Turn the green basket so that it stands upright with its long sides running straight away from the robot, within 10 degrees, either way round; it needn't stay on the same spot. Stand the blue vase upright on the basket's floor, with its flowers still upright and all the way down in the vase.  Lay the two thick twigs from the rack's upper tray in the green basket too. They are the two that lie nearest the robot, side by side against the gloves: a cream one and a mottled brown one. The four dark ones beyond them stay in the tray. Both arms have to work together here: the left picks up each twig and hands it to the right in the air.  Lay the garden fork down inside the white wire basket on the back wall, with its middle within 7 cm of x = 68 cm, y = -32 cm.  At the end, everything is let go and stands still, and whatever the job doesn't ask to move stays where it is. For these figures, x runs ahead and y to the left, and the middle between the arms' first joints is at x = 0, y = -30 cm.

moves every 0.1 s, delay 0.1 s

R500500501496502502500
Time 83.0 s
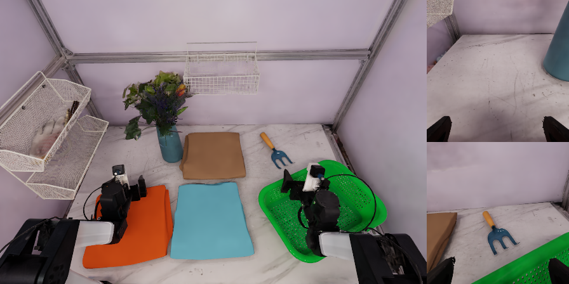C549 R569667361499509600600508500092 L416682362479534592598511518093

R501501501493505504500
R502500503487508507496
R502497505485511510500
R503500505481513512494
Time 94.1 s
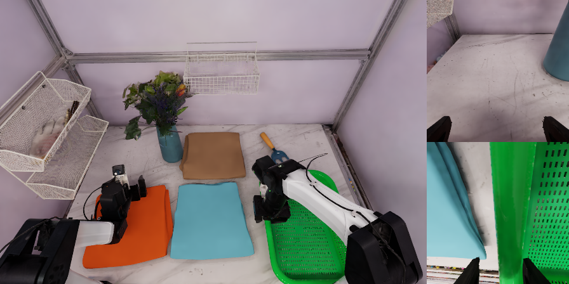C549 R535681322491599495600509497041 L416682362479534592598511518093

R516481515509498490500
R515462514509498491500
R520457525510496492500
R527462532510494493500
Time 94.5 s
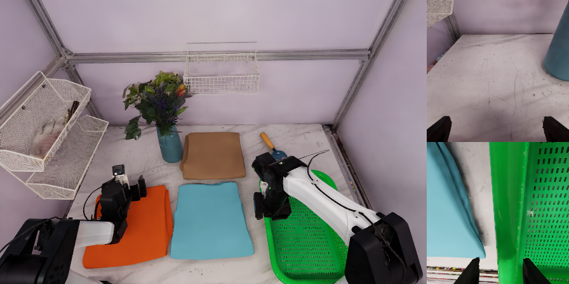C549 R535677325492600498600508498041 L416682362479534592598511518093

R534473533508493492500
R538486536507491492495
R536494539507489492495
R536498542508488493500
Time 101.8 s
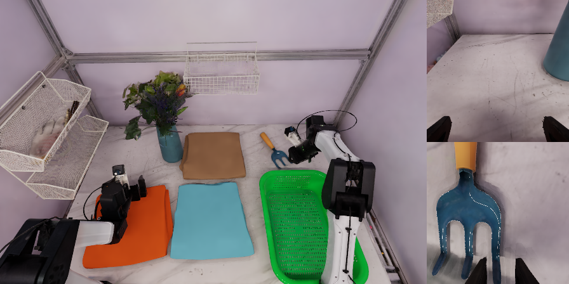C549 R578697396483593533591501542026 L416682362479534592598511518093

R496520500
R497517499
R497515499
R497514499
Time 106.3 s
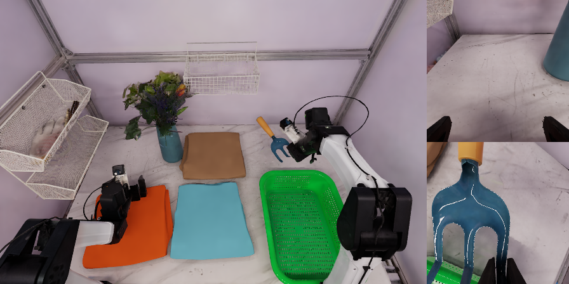C549 R568664383493584554583475550010 L416682362479534592598511518093

R493426488525495489491
R489420482526494487491
R492429485524495489491
R489418482527494489491
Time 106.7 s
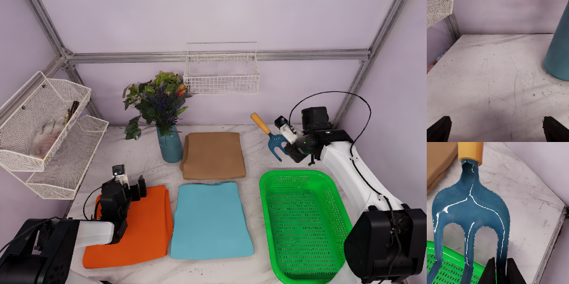C549 R563653377497578563576461553010 L416682362479534592598511518093

R490416484529494488491
R487415482530493485491
R491425489527495490491
R493424495528495490491
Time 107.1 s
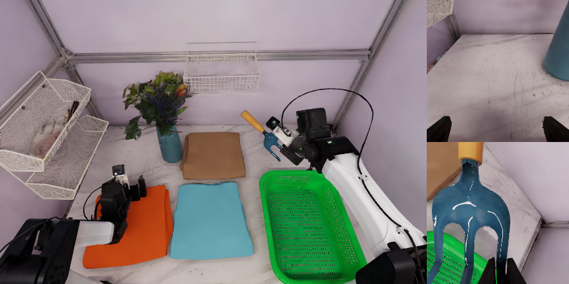C549 R556639371499568573564444553010 L416682362479534592598511518093

R495424498530496489491
R492420501532494488491
R493427500529495492491
R495422502531495493491
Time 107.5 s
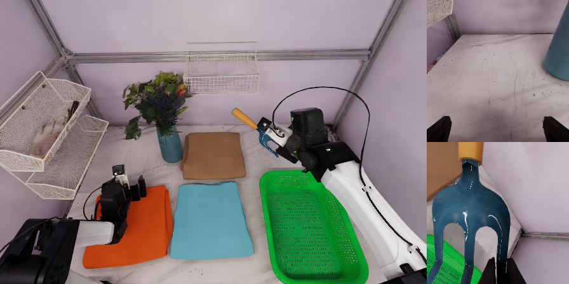C549 R551630370500558581551430550010 L416682362479534592598511518093

R496420505532495492491
R497427503529496494491
R495422504531495494491
R495418507533495493491
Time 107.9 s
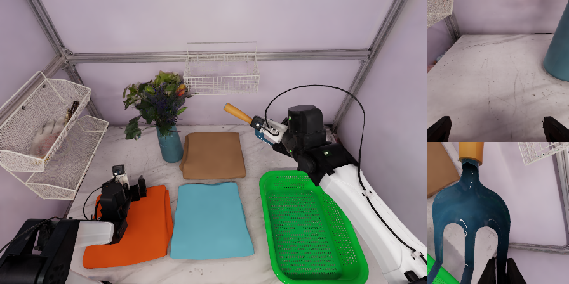C549 R547623372498547588539419544010 L416682362479534592598511518093

R498424504530496496491
R496421506531495496491
R494419508533494494491
R496426505529495496491
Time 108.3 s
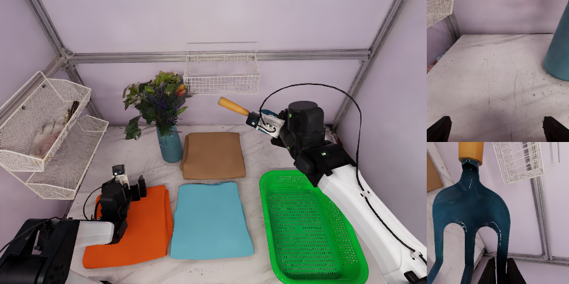C549 R545614376495534594528410534010 L416682362479534592598511518093

R493424507531494496491
R491420508532492495491
R493424505529493497491
R492418505531492496491
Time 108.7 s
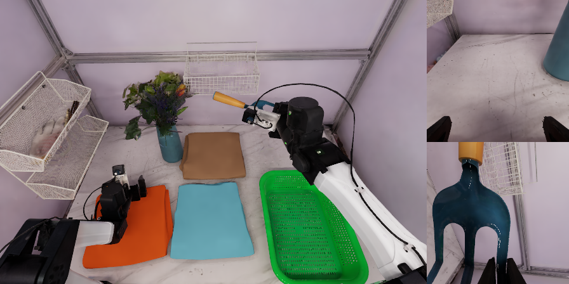C549 R541608381491522597517404523010 L416682362479534592598511518093

R498422498528495499491
R502426494526497501491
R499422496528496500491
R501427495526496501491
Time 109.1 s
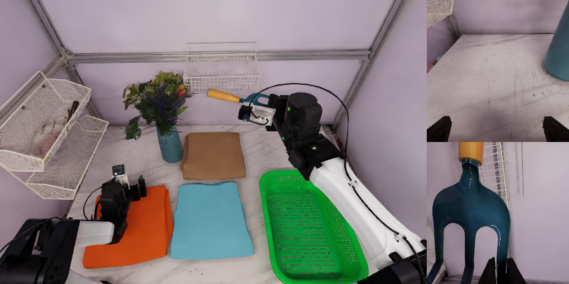C549 R538603384485513598509402515010 L416682362479534592598511518093

R497420500529494498491
R500427496526496500491
R493423502530494498491
R489423506532493496491
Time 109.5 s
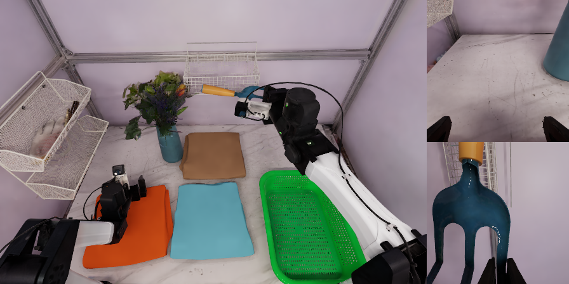C549 R534598388479505598503400506010 L416682362479534592598511518093

R493426502530494498491
R499431495526496500491
R499436493524498501491
R497435496525498502491
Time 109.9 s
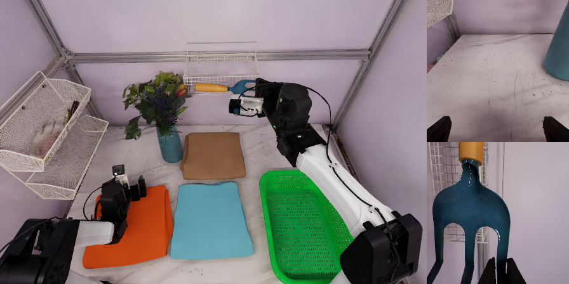C549 R528596395473498596496400496010 L416682362479534592598511518093

R495440500524498503491
R497446499522499503491
R498446495521499503491
R499441490521499504491
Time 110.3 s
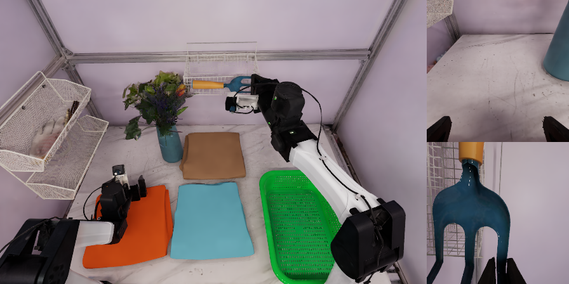C549 R525597400471493595493401491010 L416682362479534592598511518093

R501438488521499505491
R502438487520499505491
R503440488519500505491
R503443489518500505491
